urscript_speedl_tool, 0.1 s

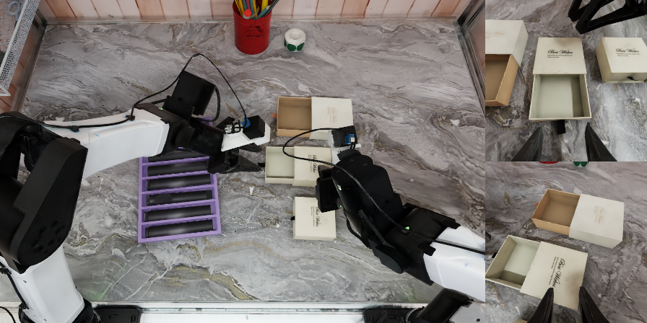R 159 611 252, -16 65 75, 98 0 21, 27. L 17 637 288, 82 57 -8, -8 -3 -100, 43. Camera 693, -1 92 40, 100 1 0

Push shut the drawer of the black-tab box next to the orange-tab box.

speedl(in_tool([-0.042, 0.001, 0.112, -0.06, 0.00, 0.07]), a=5) # right
rq_move(181) # right
speedl(in_tool([-0.072, -0.016, 0.039, 0.00, 0.00, 0.00]), a=5) # left
rq_move(136) # left
